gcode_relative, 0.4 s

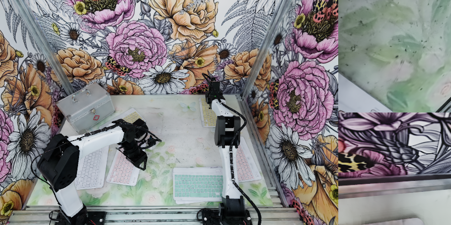R 702 -368 54, 78 -28 -57, -17 -96 24, 39. L 211 64 75, -26 -24 -94, -66 -67 35, 41. Camera -147 -66 877, 65 0 -76, -1 -100 0

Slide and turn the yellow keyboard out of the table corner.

T1 G91 G1 X-2.8 Y0.8 Z-35.6 A-0.1 B1.0 C0.0 S39.7
T2 G91 G1 X0.0 Y0.0 Z0.0 A0.0 B0.0 C0.0 S40.4
